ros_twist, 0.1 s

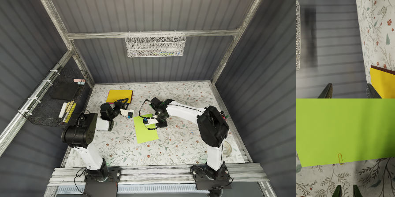R 284 -30 56, 2 15 -99, 99 12 4, 17. L 437 191 130, 80 -58 -15, -12 9 -99, 46. Camera -79 23 821, 62 2 -79, -1 -100 -3

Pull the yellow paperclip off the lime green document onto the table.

right_twist: {linear: {x: -0.001, y: 0.018, z: -0.026}, angular: {x: -0.01, y: 0.02, z: 0.11}}
right_gripper: {position: 0.017}
left_twist: {linear: {x: 0.001, y: 0.001, z: -0.005}, angular: {x: 0.01, y: 0.02, z: -0.02}}
left_gripper: {position: 0.046}
